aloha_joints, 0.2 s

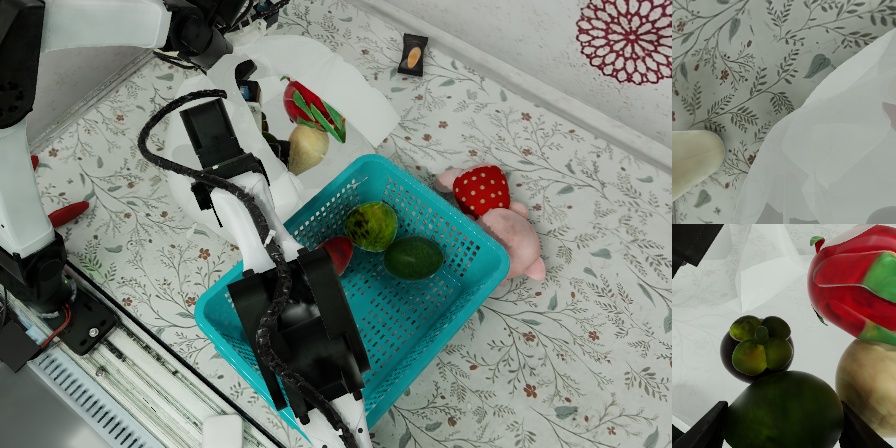R joints 62 145 118 -20 21 24, 354 228 45, 62 39 -68, 51 -86 -2, 76. L joints 3 109 72 -26 -10 16, 446 352 66, 46 19 -87, -12 -95 -28, 3. Camera 7 -204 795, 38 30 -88, 62 -79 0
[0.046, 1.903, 1.254, -0.445, -0.179, 0.271, 0.03, 1.083, 2.536, 2.063, -0.354, 0.362, 0.416, 0.82]

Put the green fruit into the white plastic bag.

[0.046, 1.903, 1.254, -0.445, -0.179, 0.271, 0.00, 1.085, 2.542, 2.065, -0.367, 0.375, 0.418, 0.98]
